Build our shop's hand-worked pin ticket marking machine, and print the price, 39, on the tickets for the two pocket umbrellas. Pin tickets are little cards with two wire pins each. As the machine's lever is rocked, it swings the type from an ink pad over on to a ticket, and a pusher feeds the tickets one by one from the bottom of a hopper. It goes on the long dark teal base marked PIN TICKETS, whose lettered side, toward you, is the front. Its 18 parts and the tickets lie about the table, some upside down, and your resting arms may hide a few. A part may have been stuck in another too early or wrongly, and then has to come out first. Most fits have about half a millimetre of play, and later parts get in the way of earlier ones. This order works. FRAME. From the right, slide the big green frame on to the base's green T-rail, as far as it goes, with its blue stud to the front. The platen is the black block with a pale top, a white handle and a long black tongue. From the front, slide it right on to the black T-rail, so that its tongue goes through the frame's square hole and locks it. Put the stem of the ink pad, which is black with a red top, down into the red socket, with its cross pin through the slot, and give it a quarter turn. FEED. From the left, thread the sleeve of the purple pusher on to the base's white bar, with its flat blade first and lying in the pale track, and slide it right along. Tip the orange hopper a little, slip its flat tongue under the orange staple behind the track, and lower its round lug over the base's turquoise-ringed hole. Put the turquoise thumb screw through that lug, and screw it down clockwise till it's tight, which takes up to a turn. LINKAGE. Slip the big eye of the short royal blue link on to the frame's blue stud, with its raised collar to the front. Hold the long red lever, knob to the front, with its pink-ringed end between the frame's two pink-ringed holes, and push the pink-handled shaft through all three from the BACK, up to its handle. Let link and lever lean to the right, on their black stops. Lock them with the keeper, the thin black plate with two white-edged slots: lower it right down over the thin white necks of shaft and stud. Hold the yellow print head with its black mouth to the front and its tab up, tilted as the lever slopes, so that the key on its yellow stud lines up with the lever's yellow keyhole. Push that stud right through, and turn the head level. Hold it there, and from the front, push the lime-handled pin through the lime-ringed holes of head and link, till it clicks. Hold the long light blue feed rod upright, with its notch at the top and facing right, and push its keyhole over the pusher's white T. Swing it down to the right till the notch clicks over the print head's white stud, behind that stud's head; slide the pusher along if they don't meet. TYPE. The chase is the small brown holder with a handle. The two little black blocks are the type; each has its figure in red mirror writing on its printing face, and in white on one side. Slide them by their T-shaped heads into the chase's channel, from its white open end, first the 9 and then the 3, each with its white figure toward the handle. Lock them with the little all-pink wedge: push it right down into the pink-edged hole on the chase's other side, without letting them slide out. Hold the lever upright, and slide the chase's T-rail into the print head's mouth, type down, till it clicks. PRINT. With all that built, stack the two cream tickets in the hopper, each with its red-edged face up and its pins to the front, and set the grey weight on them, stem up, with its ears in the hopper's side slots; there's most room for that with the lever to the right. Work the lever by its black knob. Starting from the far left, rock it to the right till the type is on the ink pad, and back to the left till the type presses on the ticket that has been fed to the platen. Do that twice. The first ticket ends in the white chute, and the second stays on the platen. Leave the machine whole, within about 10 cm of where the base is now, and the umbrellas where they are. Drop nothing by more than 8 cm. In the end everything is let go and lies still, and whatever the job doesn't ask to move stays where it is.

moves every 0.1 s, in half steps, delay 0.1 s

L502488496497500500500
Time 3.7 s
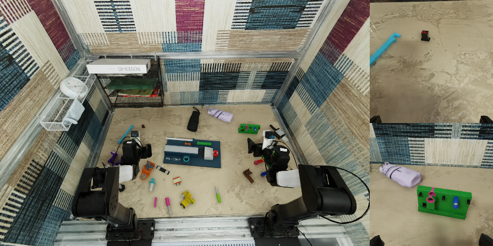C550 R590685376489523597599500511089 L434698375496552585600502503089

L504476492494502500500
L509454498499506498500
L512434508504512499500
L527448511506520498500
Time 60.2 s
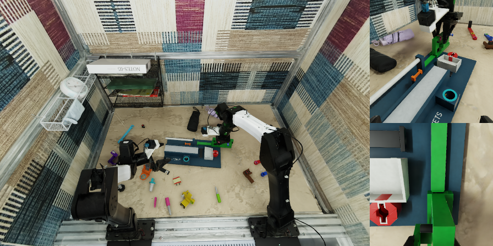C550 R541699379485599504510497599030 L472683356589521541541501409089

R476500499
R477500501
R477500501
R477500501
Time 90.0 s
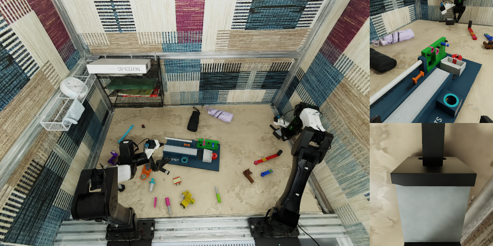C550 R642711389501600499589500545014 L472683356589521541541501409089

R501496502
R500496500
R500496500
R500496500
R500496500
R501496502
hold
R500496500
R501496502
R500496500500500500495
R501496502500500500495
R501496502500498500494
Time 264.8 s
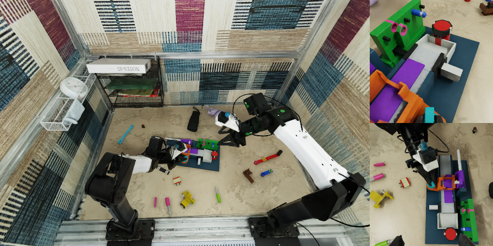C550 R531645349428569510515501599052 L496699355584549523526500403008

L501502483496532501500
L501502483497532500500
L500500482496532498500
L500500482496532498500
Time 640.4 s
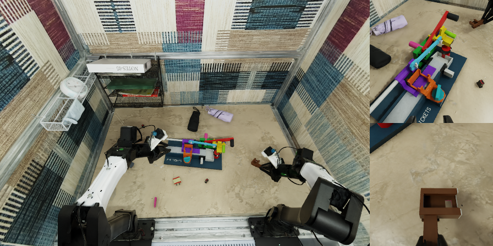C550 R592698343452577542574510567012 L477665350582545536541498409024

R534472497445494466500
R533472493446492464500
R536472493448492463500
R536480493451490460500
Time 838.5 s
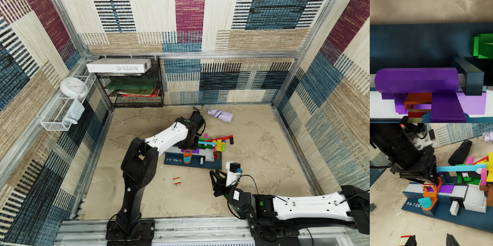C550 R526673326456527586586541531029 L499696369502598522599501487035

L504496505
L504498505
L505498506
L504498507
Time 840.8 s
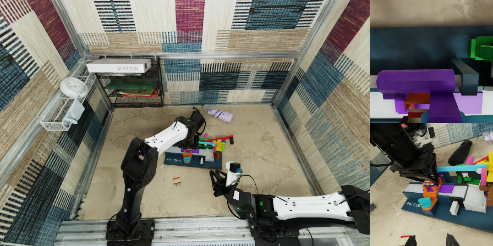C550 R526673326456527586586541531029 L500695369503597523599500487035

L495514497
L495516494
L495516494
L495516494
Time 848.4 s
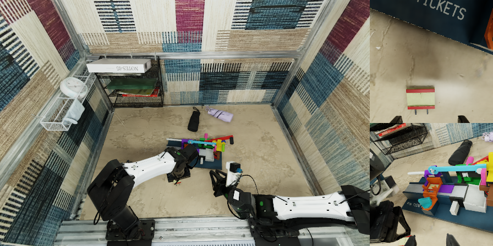C550 R526673326456527586586541531029 L486703332499599516597497524050

L483526480498498507500
L482526479498498507500
L485522482498498507500
L488518486498498507500
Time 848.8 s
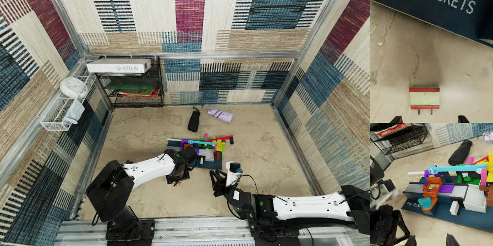C550 R526673326456527586586541531029 L485704330499599516597498524050

L490518488498500507500
L490518488498500507500
L490518488498500507500
L488518489499500508500
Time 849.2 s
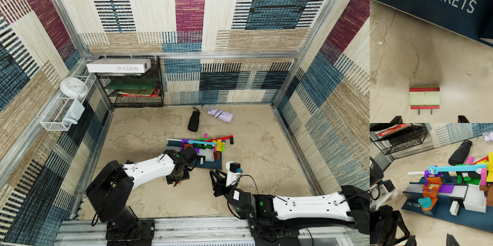C550 R526673326456527586586541531029 L486705330499599516597497525050

L488516489498500507500
L492510494
L495508497
L497506500
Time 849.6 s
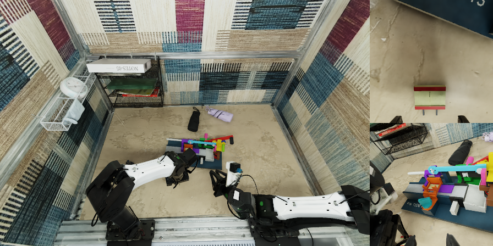C550 R526673326456527586586541531029 L484706329496599516597499525050

L499506498
L499504498
L499504498
hold
hold
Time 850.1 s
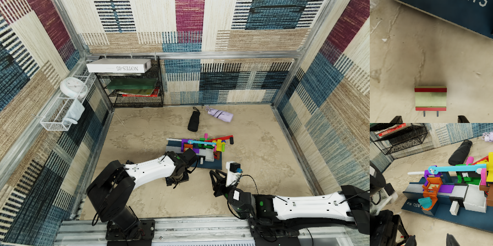C550 R526673326456527586586541531029 L484706329496599516597500525050

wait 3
L502510506502500499500
L505520512
L503520510
L502520509
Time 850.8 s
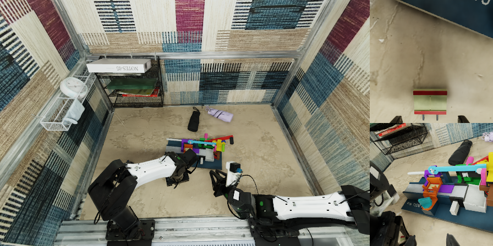C550 R526673326456527586586541531029 L485709329495599515597501525050

L501518507
L501518507
L500514506
L499512508
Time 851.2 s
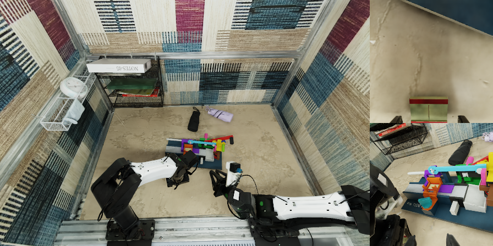C550 R526673326456527586586541531029 L485712329495599515597501525050

L499512508
L498516507
L495516507501500502500
L495510507
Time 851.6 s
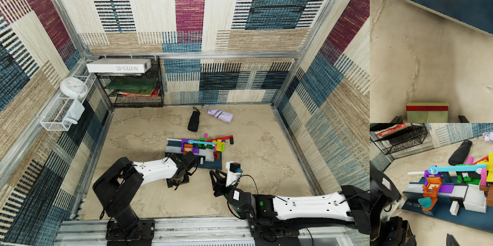C550 R526673326456527586586541531029 L485713329496599516597500525050

L496506508
L496506508
L496506508
L496506508501500502495
L496506508501500502495
L496506508500500500495
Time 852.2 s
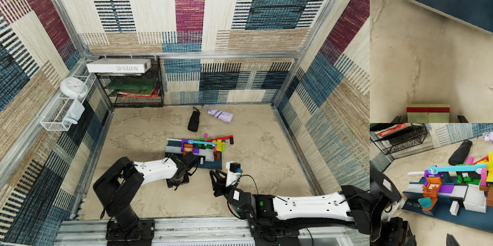C550 R526673326456527586586541531029 L485713330495599516597500525046

L497506505500500500495
L497506505500500500495
L497506505500500500495
L498506504
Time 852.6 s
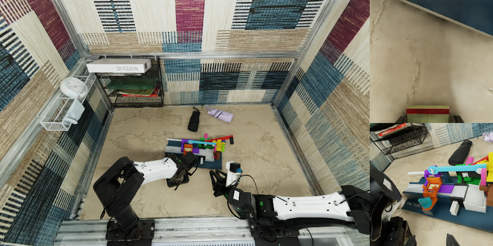C550 R526673326456527586586541531029 L485713330495599516597500525040

L497506503
L497506503
L497506503
L497506503
L497506503500500500495
L497506503500500500495
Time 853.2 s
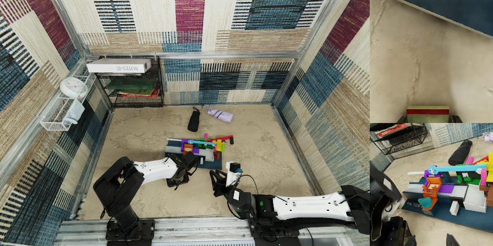C550 R526673326456527586586541531029 L485713330495599516597500525037

L498506501
L498506501
L498506501
L498506501
L498506501500500500495
L498506501500500500495
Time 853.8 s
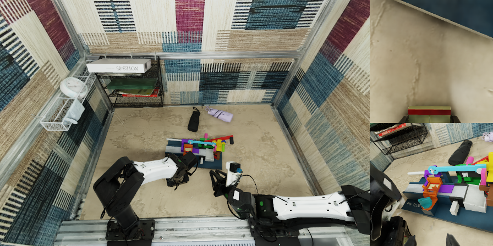C550 R526673326456527586586541531029 L484713330495599517597500524035

L498506501500500500495
L498506501500500500508
L498506501
L498506501
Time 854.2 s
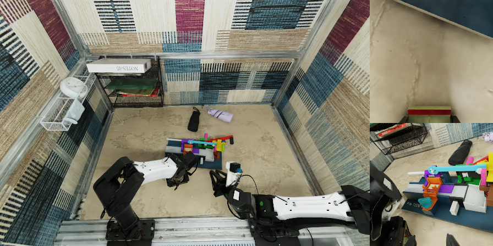C550 R526673326456527586586541531029 L484713330495599517597500524035

L498506501
L498506501
L498506501
L498506501
L498506501
L498506501
L498506501
L498506501
L498506501
L498506501
L498506501
L498506501
L497490500
L496474495497500503500
L497466497498500501500
L503458500
L505460503
L507464505
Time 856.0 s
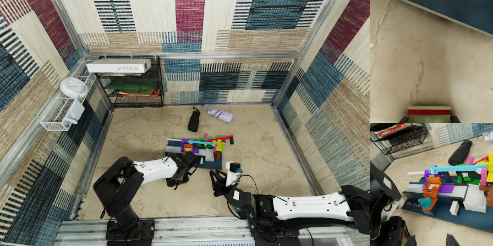C550 R526673326456527586586541531029 L484712330494599515597502524035

L504470502
L504470502
L505470503
L505470503
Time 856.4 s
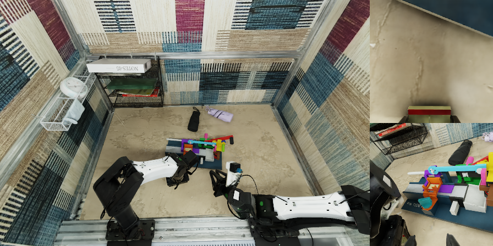C550 R526673326456527586586541531029 L484712330493599515597503524035

L505474503505500496500
L504482502
L502492499
hold
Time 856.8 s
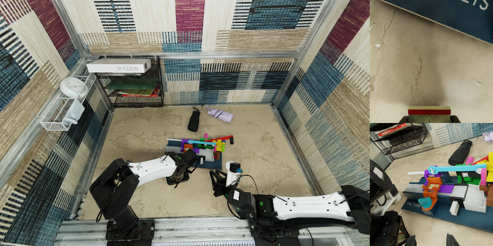C550 R526673326456527586586541531029 L485708330495599517597501524035

hold
hold
hold
L502486506497506503500
L502474512494510505500
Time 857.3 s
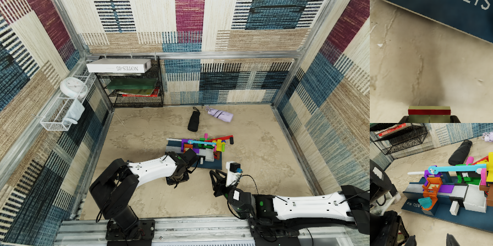C550 R526673326456527586586541531029 L484708330495599516597501524035

L515448530494516505500
L519434541492520506500
L524424553492524506500
L524420556492528506500
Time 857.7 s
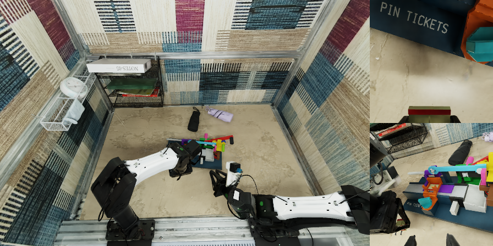C550 R526673326456527586586541531029 L491695339498598520598499517035

L520440554494530505500
L515462552494528505500
L515482552494528505500
L511498535493522504500
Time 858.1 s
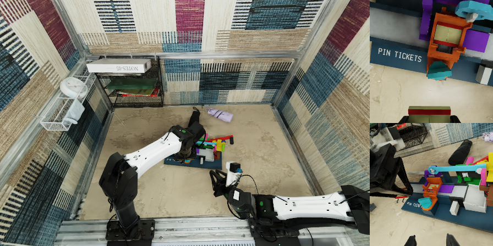C550 R526673326456527586586541531029 L495682350500597523600499506035

L516518544494524502500
L517534551494524502500
L520540554496522501500
L518546553496520501500
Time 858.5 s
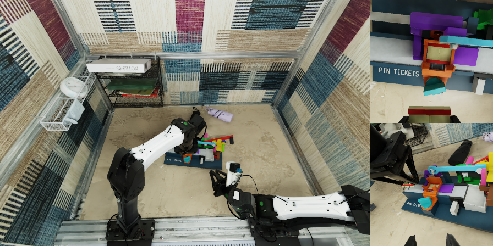C550 R526673326456527586586541531029 L497684358499597523600501497035

L519540544497518497500
L521534543499516496500
L519534539500512494500
L517534533499510496500
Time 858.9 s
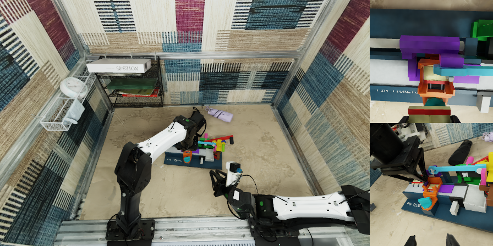C550 R526673326456527586586541531029 L497687363499597522600503491035

L515534527498508494500
L513532525498506494500
L514528522498504494500
L512528521498504494500
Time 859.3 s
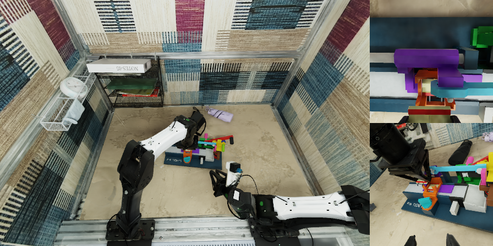C550 R526673326456527586586541531029 L498690366500597522599503489035

L512530521498502494500
L510532518
L510528515
L510524512
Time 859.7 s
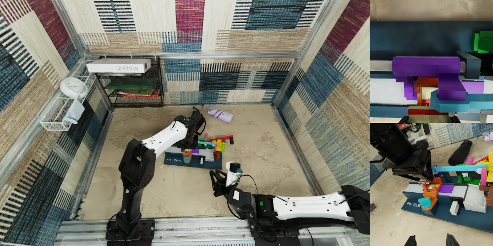C550 R526673326456527586586541531029 L498691367500597523599503489035

L511522509496504495500
L511522509496504495500
L511522509
L509518508
